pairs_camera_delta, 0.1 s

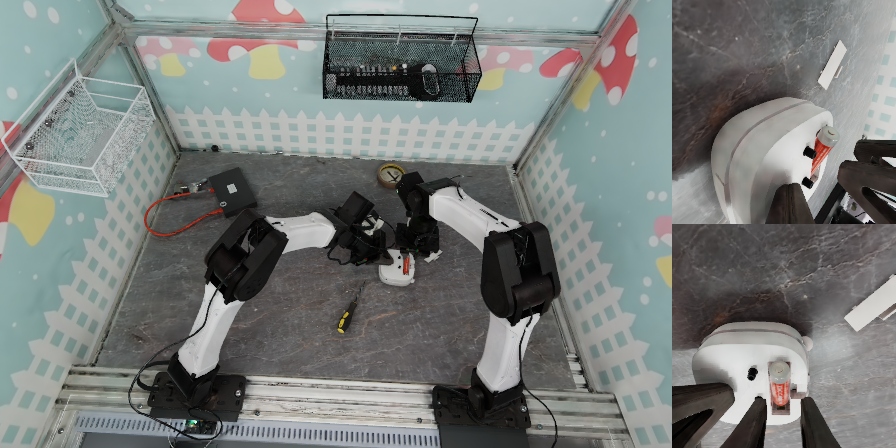R 191 80 923, -2 58 82, 99 13 -7, 20. L 137 96 940, 74 46 50, 67 -36 -65, 2. Camera 875, 2 -57 -82

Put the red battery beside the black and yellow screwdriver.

R: position x=+0 y=-3 z=+8 rotation rx=+0.0 ry=+0.3 rz=+0.4 grip=-1 | L: position x=-13 y=+21 z=+16 rotation rx=-2.3 ry=-4.3 rz=+1.9 grip=+2
